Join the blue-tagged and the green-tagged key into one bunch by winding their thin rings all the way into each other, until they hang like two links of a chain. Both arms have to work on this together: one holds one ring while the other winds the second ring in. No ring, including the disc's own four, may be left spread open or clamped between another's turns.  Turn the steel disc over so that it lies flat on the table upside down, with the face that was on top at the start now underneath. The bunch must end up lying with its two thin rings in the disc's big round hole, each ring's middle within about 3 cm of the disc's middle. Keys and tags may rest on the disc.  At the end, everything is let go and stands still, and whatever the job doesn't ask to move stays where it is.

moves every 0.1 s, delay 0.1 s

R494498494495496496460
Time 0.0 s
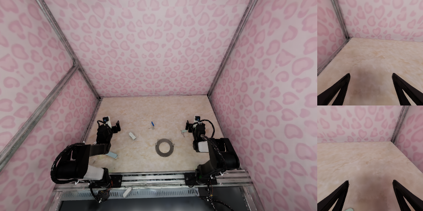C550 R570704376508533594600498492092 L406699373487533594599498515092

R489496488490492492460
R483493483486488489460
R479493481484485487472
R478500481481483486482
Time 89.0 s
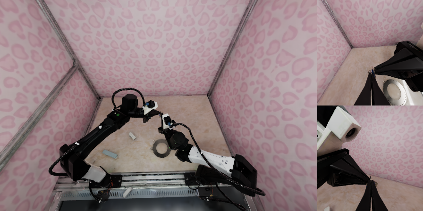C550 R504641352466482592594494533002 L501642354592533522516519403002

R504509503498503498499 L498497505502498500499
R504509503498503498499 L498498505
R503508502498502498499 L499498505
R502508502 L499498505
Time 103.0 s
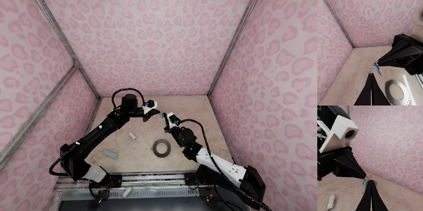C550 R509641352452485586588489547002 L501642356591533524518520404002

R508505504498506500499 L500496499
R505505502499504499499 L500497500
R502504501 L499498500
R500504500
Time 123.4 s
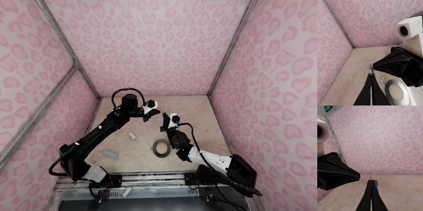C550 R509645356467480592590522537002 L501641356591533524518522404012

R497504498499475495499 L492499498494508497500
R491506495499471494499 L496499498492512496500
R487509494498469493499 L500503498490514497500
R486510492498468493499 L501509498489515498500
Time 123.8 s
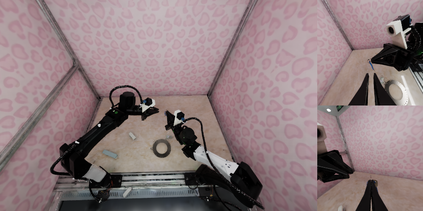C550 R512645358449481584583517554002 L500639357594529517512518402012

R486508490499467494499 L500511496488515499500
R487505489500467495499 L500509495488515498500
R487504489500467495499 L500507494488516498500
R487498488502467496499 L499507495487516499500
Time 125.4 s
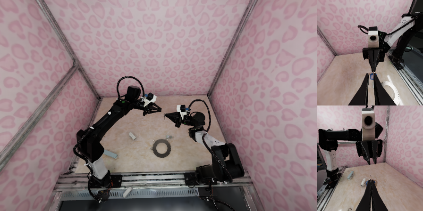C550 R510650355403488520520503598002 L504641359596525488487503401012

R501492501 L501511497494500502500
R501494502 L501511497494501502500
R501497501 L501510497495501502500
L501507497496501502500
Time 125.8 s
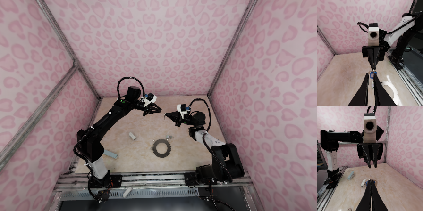C550 R510648355403488520520503598002 L504642359596525487487501401012

L500506497497500501500
L500504498
L499502499
L500495500
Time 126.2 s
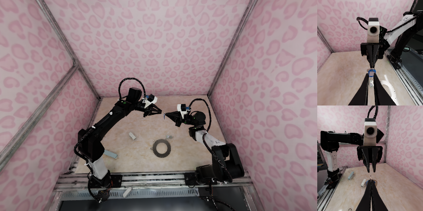C550 R510648355403488520520504598002 L504645358595527486487497401012

L500495500
L500495500
L500495500
L500495500
L500496499
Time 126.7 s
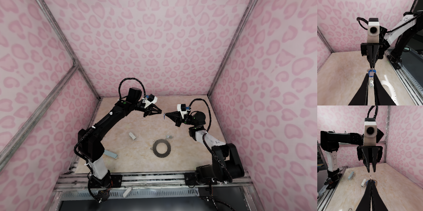C550 R510648355403488520520504598002 L504645358595526486487497401012

L499496499
L499496499
L499497499
L502497497501502500500
L505498495501503500500
L507499494501504500500
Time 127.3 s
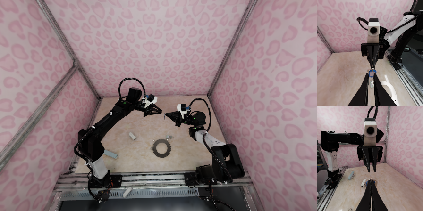C550 R510648355403488520520504598002 L504644358596526486486498401012

L507501495501503500500
L507504497
L507506499
L508506500
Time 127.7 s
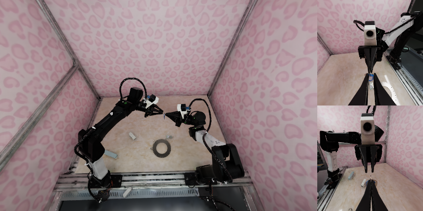C550 R510648355403488520520504598002 L506643356595526484484499401012

L506507502
L504507503
L502508505
L502509505
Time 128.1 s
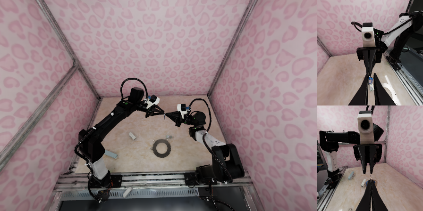C550 R510648355403488520520504598002 L508643355595525483483501402012

L502509505
L501509505
L501509505
L501509504
L501507504
L500505503
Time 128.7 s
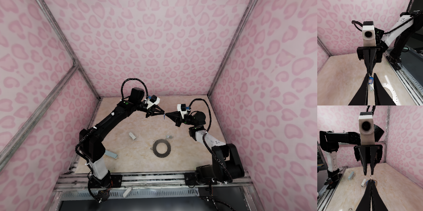C550 R510648355403488520520504598002 L508644356595525483483500402012

L500504502
L500502501
hold
hold
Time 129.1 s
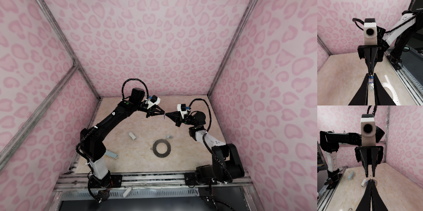C550 R510648355403488520520504598002 L508645357595526484483499401012

hold
hold
L499500499
L499501499
L500502499
L500503499
L500502500
hold
hold
hold
hold
hold
L500499501
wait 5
L501499501
L501498501
L501498501
L501497501
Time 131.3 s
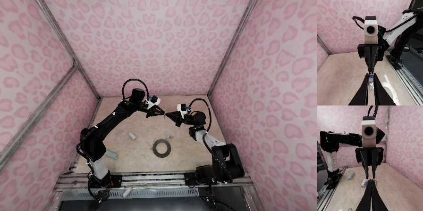C550 R510648355403488520520504598002 L508646357595527484484498401012

L501496500500500500488
L501496500500500500488
L500496500
L500497501
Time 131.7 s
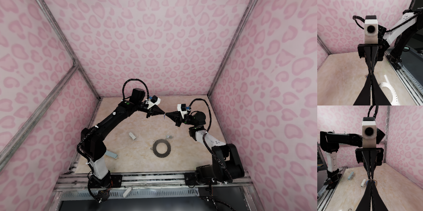C550 R510648355403488521520504598002 L508646357595527483483498401003

L500497500
L500498500
L500498500
L500498500
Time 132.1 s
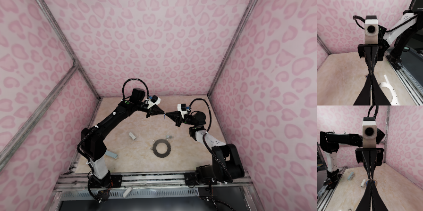C550 R510648355403488521520503598002 L508646357595527483483498401003

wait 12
L500499500500500499514
L499499501500500499506
hold
hold
L500501498
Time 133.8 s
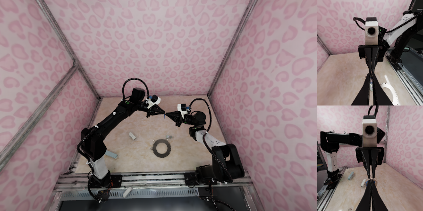C550 R510648355403488520520504598002 L509645357595526484483499401007

L500501498
hold
L499500499
L499499499
L500499498
L500499498
L500499498
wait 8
L499499499
L498499499
L498499499
L499499498
L499499498500501500494
L499499498500501500494
hold
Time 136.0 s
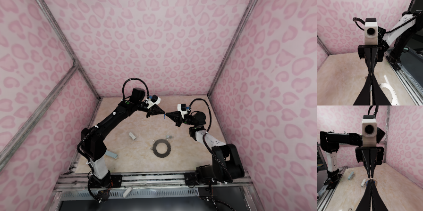C550 R510648355403488521520504598002 L509645357595526483483498401003

hold
hold
hold
hold
hold
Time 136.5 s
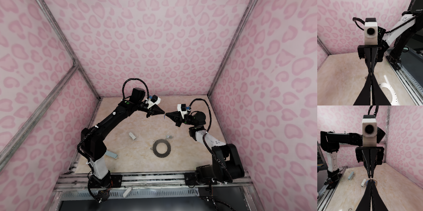C550 R510648355403488520520504598002 L509645357595526483483498402003

hold
hold
hold
R500499501500500500514
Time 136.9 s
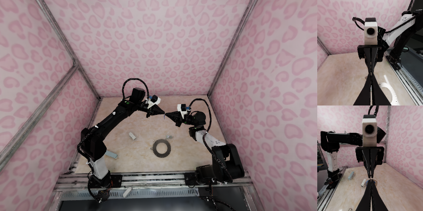C550 R510648355403488520520504598002 L508645357595526483483498402003

R500499501500500500509
R500499501500500500505
hold
hold
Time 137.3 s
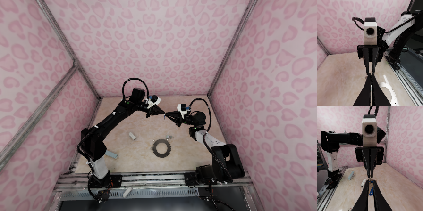C550 R510648355403488520520504598009 L508645356595526482482497402003

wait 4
R504499499
R509500498
R513501497
R513501495
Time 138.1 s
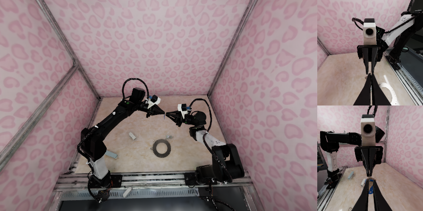C550 R512648356403488521521504598009 L509645356595526482482498402003

R511502493
R509504492
R509505491
R509505492
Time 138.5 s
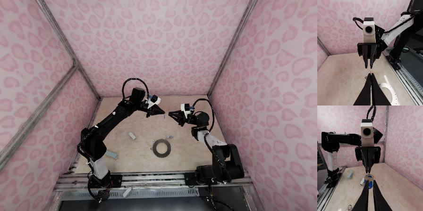C550 R516648355403488521521503598009 L509645356595526483482498402003

R508505492
R504504493
R502504494
R501505495
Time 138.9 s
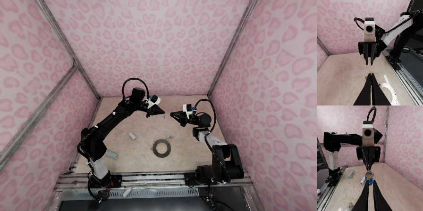C550 R518648355403488521520502598009 L509645356595526483482498402003

R501505496
R501505497
R501506497
R500505497
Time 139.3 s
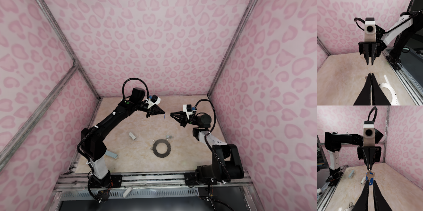C550 R518648354403488520520503598009 L509645356595526483482498402003

R500503498
hold
hold
hold
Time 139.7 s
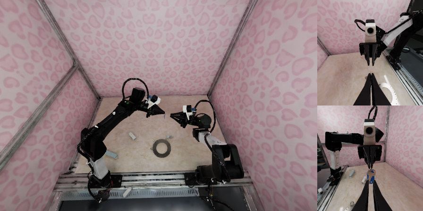C550 R518649353403488520520504598009 L509645356595526483482498402003

R506511499498503493500 L499500500501497501498
R512523498496506486500 L498499499502495501498
R517532496495509480500 L497499499504493501498
R517539495493509477500 L497499500504493501498
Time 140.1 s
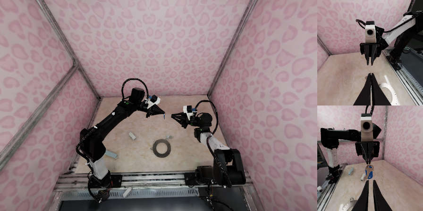C550 R521652353403496525525503597009 L508644356595526485485500401003

R518546497490509475500 L498500502505492501498
R520552496488511474500 L499503503504492502498
R521553492488511472500 L499505502504491503498
R521552487488510471500 L500503502504491503498
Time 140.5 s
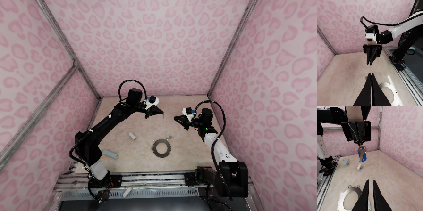C550 R527663354408518535536505593009 L506642356596527493491504400003

R518548486488509472500 L499503502504491502498
R516545486489509473500 L499503502504491502498
R513541488490509474500 L500504501504492502498
R512538489490509475500 L501503501504492503498
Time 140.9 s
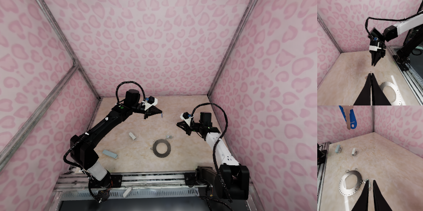C550 R532678352421546540548506588009 L504642356596528502499508400003

R509539489489509476500 L502503500504492503498
R509542488488509476500 L501503500504492503498
R509543488487510477500 L501504500503492503498
R510542489486511478500 L500504501503492503498
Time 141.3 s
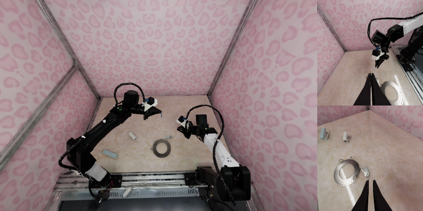C550 R534690349437567539555503584009 L503641356595530509505513401003

R510542491485512478500 L500504501503492503498
R511543492484512479500 L500505501503491503498
R509531493488509484500 L501505501503493502498
R509528494489509486500 L502505501503494502498
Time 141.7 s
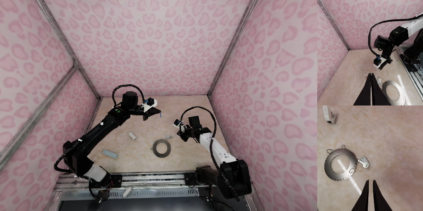C550 R536702346455583534563502578009 L502640355594531516511516402003

R508524494490508487500 L502504502503494502498
R505525494489507488500 L502505502502494502498
R504517495492506491500 L502505501501496502498
R503512497496504494500 L502504501501497501498
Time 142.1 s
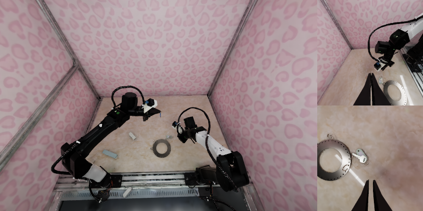C550 R537710345467590528568502573009 L501640356593532521515518403003

R502509499499502497500 L502505500
R501510498 L502505500
R499511498 L502504499
R499509500 L502503500
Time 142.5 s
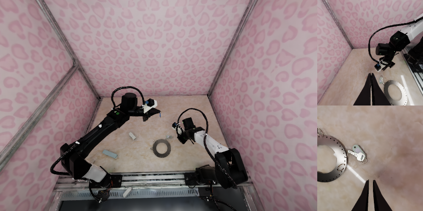C550 R538713344470592527570502572009 L501641356592532522516519403002

R498508501 L501501500
R498508501
R498506501
R498503501
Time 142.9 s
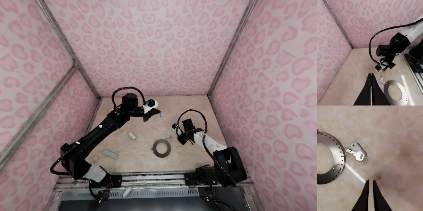C550 R538716344470592527570502571009 L502641356592533523517519403002

R498500502
R498500501
hold
hold
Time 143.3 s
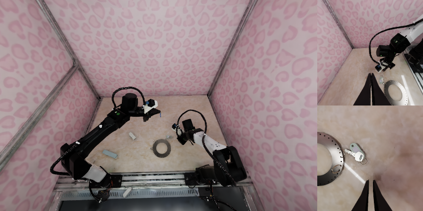C550 R538716345470591528570501572009 L502641356592533523517519403002

hold
hold
hold
hold
hold
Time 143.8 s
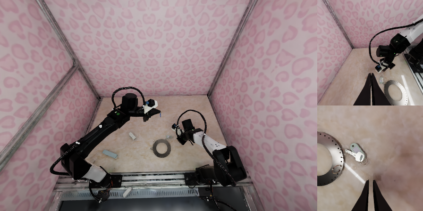C550 R538716344470591527569501572009 L502641356592533523517519403002

hold
R499499500499507504500
R497499499498514507500
R496499499497520510500
R495497499498524513500
R494493502499526514500
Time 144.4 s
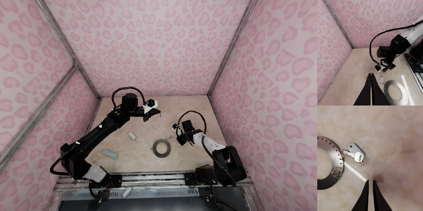C550 R537718343470591528579508560009 L502641356592533523517519403002

R493491503499526515500
R492490505499526516500
R493491504499526516500
R492492503499526517500
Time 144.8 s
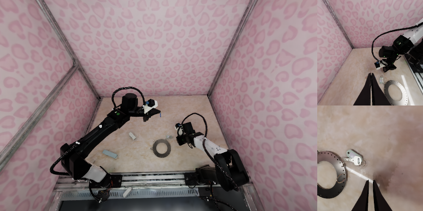C550 R536717343467588534590519538009 L502641356592533523517519403002

R492492504499525517500
R492491505499525518500
R493490506499525518500
R493490505499525518500
